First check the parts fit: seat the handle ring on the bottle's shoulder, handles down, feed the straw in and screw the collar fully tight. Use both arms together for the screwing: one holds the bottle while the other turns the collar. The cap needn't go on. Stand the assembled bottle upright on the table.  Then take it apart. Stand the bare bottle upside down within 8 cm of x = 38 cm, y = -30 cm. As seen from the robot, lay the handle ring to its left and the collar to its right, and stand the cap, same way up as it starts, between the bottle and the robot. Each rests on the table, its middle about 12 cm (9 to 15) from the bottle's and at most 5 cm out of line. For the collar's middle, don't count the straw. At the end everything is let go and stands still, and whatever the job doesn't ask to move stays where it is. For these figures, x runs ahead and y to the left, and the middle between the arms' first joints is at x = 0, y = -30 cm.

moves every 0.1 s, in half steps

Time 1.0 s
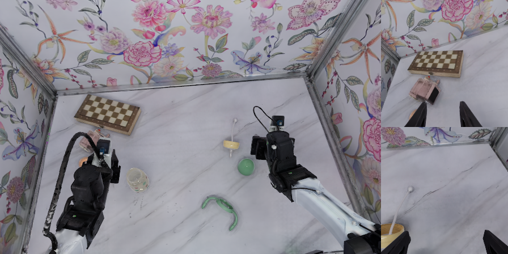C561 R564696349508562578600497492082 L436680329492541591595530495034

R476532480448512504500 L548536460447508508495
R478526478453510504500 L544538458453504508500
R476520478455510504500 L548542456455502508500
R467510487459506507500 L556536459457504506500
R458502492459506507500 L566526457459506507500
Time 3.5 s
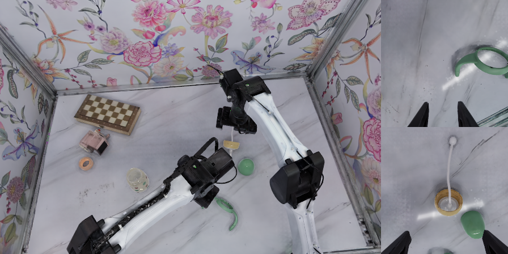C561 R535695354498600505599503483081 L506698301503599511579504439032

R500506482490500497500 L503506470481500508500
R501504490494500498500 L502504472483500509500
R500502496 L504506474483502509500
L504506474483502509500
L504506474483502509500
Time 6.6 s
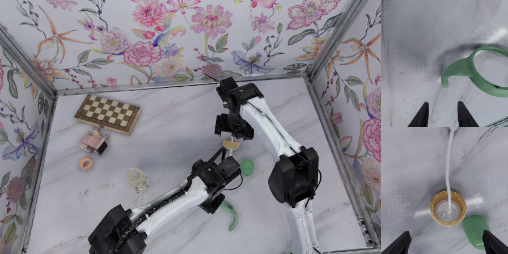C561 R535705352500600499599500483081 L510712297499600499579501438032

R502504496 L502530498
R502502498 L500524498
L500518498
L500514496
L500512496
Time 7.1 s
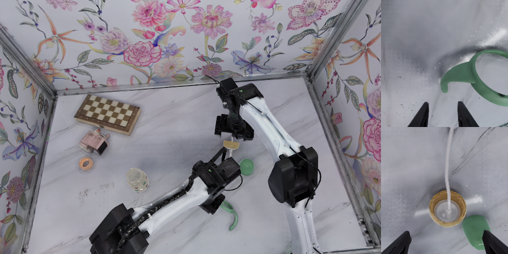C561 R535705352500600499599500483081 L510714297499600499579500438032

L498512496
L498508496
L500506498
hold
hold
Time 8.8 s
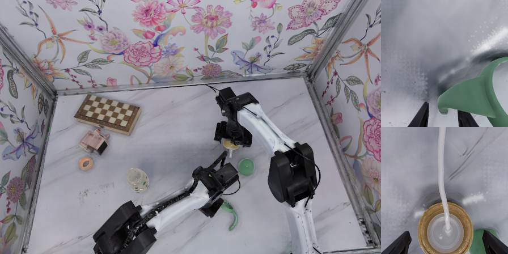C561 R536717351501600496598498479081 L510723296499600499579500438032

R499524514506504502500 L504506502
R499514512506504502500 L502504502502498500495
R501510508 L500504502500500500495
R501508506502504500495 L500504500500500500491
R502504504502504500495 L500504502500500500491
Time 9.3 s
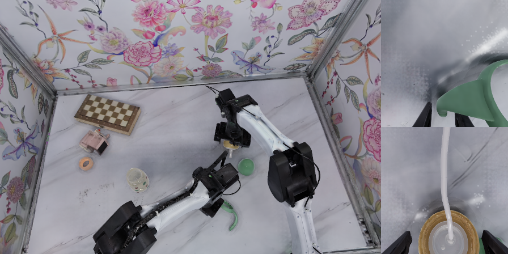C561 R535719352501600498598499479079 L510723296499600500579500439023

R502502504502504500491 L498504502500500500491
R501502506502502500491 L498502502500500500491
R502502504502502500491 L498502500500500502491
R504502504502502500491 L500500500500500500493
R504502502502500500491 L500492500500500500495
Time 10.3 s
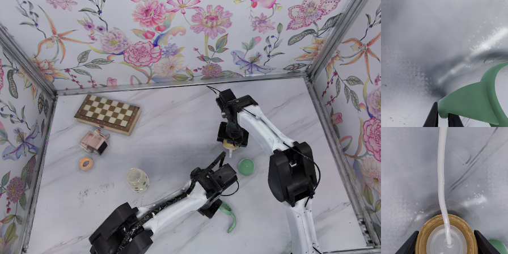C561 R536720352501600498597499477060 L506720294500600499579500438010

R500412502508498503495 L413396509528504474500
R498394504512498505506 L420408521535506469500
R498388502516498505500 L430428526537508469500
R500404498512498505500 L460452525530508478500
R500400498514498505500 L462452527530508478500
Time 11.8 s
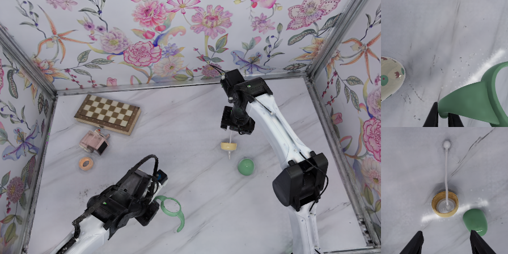C561 R535694354497600507597505478052 L469704294526593526577496436010

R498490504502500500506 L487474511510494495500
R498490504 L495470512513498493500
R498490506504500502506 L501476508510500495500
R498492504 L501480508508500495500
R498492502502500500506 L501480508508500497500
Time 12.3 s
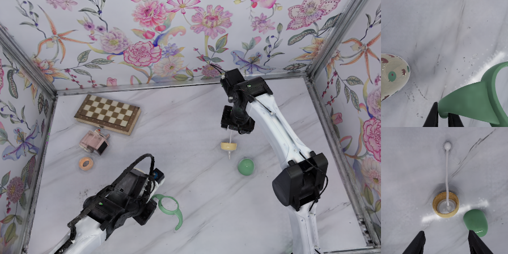C561 R535694354496600508597505477048 L467703295527592528578496438010

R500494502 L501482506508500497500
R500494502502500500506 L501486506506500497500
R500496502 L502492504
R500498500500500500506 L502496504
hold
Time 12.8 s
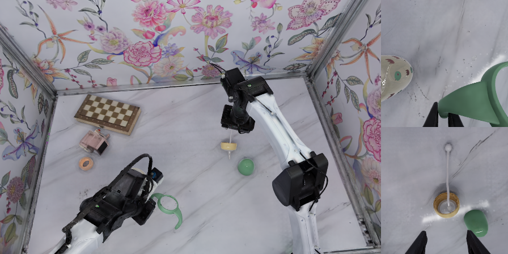C561 R535693355496600509597506477044 L467701295528591530578497438010

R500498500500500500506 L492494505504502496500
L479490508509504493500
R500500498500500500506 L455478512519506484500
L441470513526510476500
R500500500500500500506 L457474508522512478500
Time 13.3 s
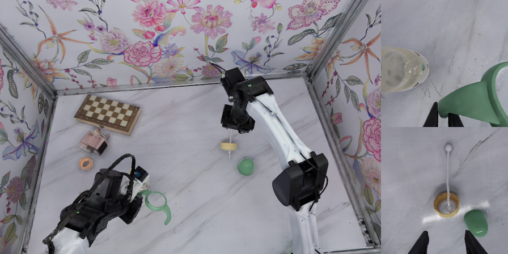C561 R535693355496600509597506477040 L457698298533586540580497441010

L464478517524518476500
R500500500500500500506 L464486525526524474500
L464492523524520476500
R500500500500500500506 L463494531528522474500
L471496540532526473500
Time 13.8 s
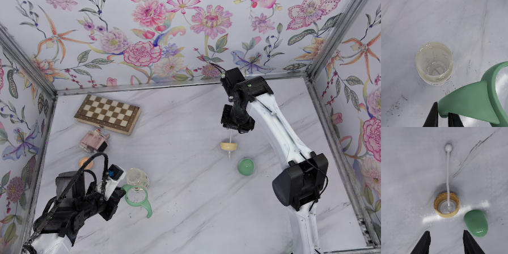C561 R535693355496600509597506477036 L445696303544574550578495438010

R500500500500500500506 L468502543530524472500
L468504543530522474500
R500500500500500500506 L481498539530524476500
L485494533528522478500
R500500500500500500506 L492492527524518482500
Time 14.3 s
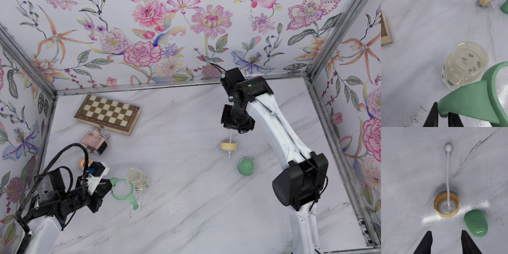C561 R535693355496600509597506477032 L436700310556562556574494433010

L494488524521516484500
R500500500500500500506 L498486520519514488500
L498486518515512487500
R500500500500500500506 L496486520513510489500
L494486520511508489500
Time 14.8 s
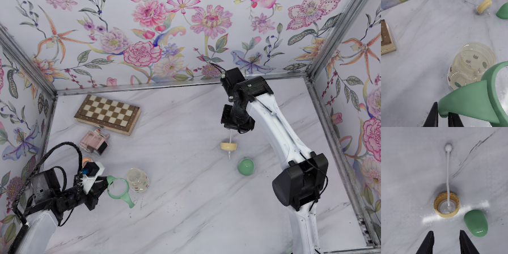C561 R535693355496600509597506477028 L433700312561555558571496429010

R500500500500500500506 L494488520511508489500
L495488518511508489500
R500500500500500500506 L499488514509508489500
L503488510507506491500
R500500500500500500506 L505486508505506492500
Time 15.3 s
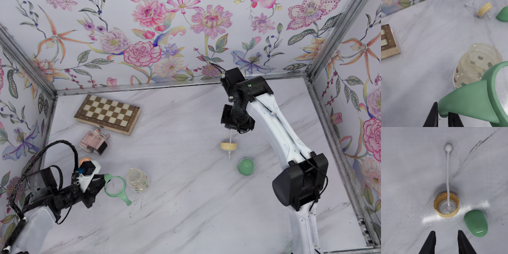C561 R535693355496600509597506477024 L431700314563551559570497428010

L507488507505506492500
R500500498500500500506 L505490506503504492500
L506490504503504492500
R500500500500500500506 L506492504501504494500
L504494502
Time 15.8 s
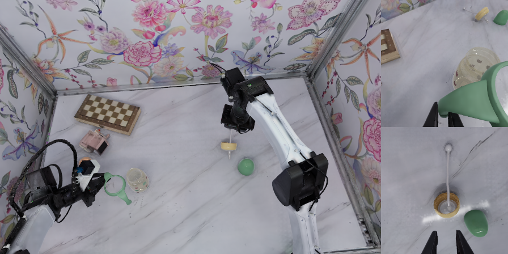C561 R535693355496600509597506477020 L432699315565548559568497427010

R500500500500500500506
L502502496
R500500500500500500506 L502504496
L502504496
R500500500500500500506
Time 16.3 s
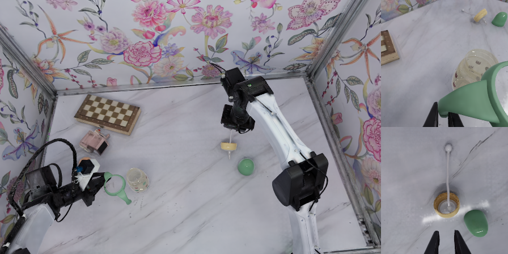C561 R535693355496600509597506477016 L432699315566548558568496427010

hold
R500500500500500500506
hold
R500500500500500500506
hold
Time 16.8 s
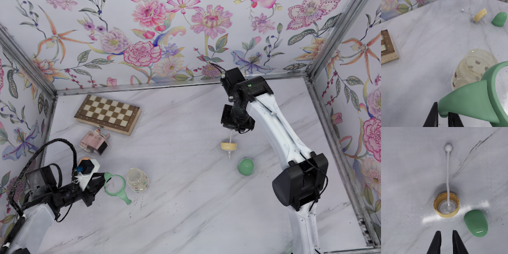C561 R535693355496600509597506477012 L432699315566548558568495427010

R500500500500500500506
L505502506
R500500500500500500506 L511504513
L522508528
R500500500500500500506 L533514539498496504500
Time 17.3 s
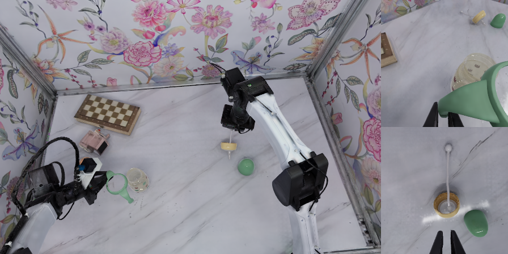C561 R535693355496600509597506477008 L435699317567547557566496425010

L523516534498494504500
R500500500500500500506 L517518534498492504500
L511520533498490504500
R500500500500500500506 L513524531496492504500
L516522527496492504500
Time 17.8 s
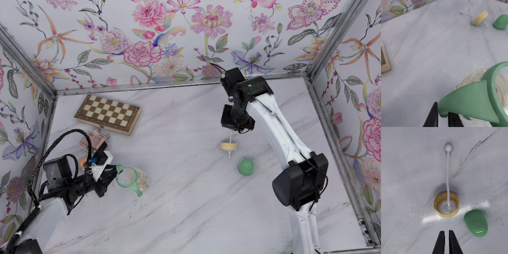C561 R535693355496600509597506477004 L441701322567549556566495425010

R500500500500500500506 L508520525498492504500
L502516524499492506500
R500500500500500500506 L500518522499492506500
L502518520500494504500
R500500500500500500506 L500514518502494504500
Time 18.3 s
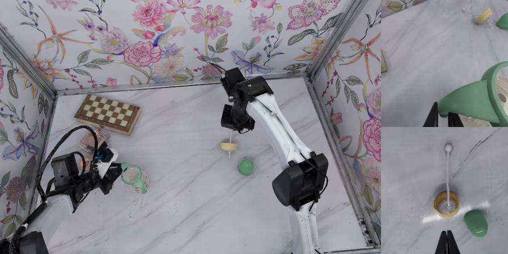C561 R535693355496600509597506477000 L443703324566550556567493426010

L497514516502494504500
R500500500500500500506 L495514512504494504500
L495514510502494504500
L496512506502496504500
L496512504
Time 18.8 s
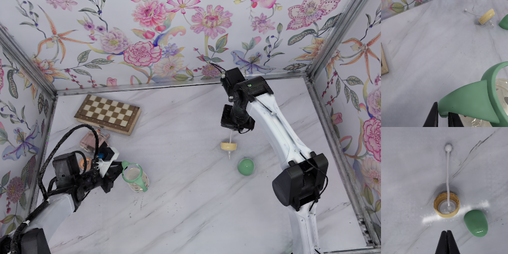C561 R535693355496600509597506477000 L443704326566550557568495426010

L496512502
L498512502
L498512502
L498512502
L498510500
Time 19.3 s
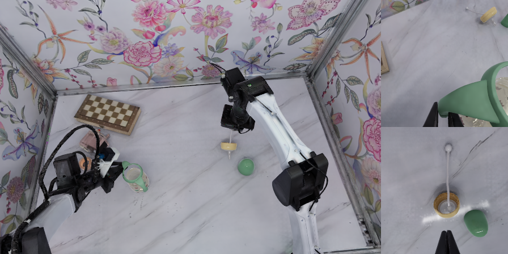C561 R535693355496600509597506477000 L443705326565550557568496427010

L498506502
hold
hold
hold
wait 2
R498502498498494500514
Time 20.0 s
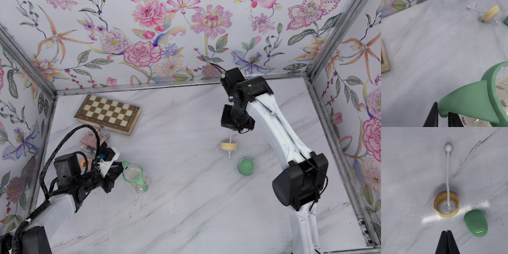C561 R535693355496600509597506477002 L442705326564551558569496428010

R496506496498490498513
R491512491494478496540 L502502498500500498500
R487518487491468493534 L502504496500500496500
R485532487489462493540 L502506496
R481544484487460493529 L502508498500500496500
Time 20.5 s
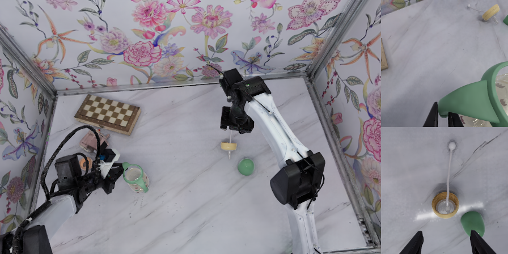C561 R534695354497600506599503488060 L443707326564551558569495428010

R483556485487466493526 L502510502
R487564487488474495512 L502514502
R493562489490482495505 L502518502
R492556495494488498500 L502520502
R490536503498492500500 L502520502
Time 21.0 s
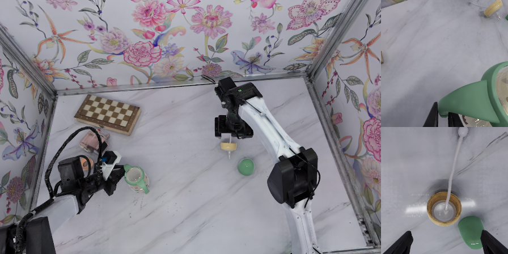C561 R534704352500600500600500498077 L443712325564551557569493428010

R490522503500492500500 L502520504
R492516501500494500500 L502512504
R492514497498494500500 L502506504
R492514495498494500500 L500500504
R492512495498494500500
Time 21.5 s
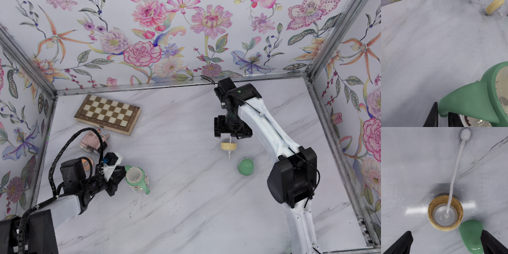C561 R533705353500600501600500500078 L443714326564550558569494428010

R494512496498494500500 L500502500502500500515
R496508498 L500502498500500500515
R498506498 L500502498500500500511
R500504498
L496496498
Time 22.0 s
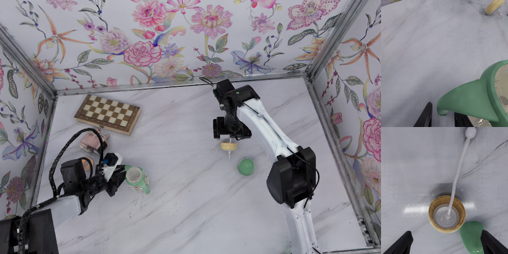C561 R533706352500600500600500502078 L443714326564550558569494428024

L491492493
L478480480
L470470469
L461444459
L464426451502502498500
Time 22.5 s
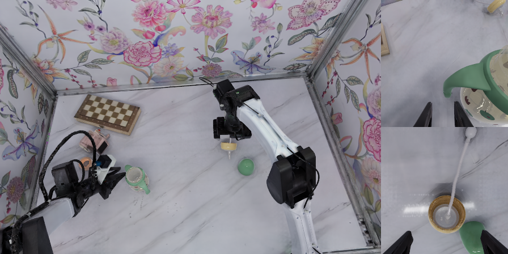C561 R533707352500600500600500502078 L437711322562551560571495430024

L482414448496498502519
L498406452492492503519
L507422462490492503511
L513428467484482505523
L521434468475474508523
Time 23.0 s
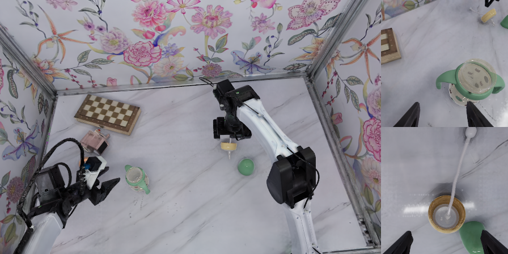C561 R533707352500600500600500502078 L437696315558554562575496434058

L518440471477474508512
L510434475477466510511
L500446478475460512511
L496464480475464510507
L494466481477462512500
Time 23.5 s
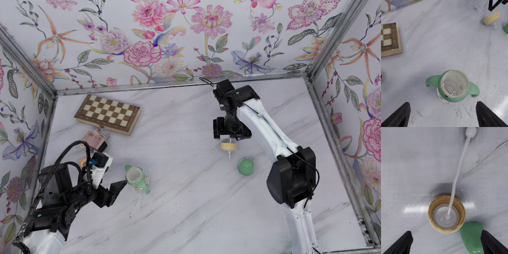C561 R533707352500600500600500502078 L442686311545564562584494445075

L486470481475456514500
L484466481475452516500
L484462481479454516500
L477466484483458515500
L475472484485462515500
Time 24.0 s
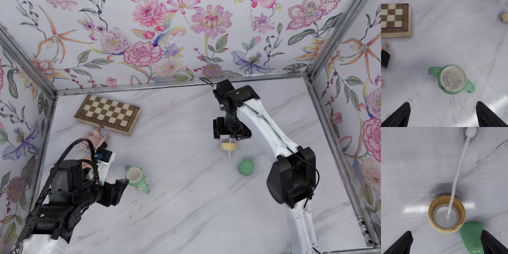C561 R533707352500600500600500502078 L443682309527576559593495464075

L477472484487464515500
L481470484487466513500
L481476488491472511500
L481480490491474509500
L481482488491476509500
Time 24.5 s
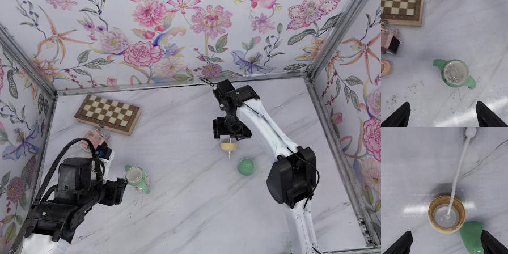C561 R533707352500600500600500502078 L443680307515582556597498477075

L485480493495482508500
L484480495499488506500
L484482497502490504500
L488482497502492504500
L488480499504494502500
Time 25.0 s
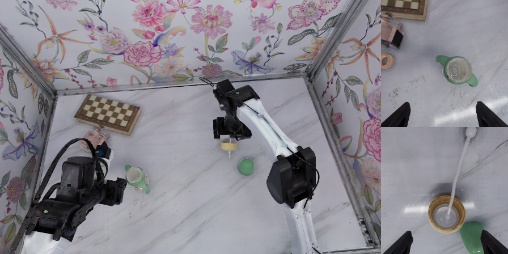C561 R533707352500600500600500502078 L442680306511584554598499481075

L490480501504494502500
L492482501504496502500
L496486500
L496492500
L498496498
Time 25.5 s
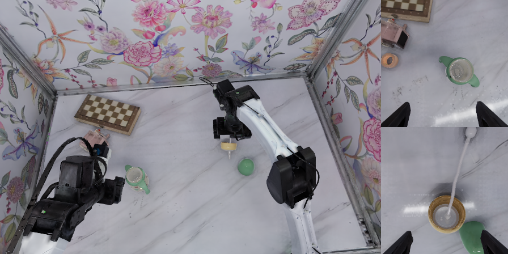C561 R533707352500600500600500502078 L441678306509583555599501484075

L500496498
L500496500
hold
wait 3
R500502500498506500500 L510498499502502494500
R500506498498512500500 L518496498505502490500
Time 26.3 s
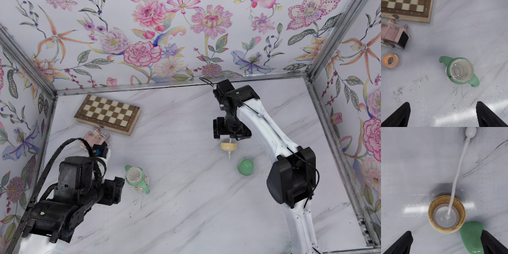C561 R533707352500600500600500501078 L441677306509583556599500484075

R500516496498520500500 L537490495510504479500
R501528494496524500500 L555488493513506469500
R500544496498522500500 L573490488515508459500
R498550504502516500500 L581492489516508453500
R495550508504510502500 L585490489516506449500
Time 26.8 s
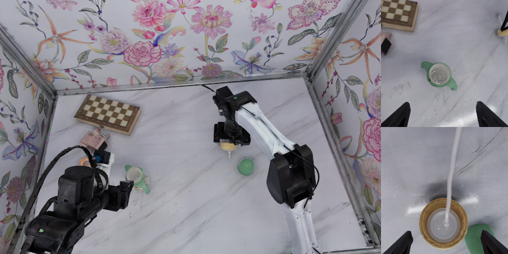C561 R534715349502600495600497491078 L451674303525574563597485480075

R493542513506508502500 L587484493516506447500
R493526515508506503500 L587480495519506445500
R493518515506504502500 L587478497519506445500
R495512512 L585476497521506446500
R495508508 L585472497521506446500
